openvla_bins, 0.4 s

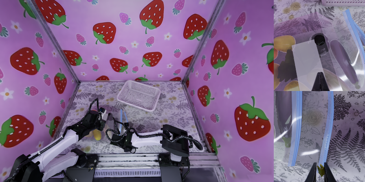R -76 348 812, -15 26 95, 99 -2 16, 14. L -247 230 843, 26 6 96, 92 29 -26, 0. Camera 900, 0 -63 -78

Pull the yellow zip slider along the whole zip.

129 137 121 128 128 128 0 128 128 128 128 128 128 0
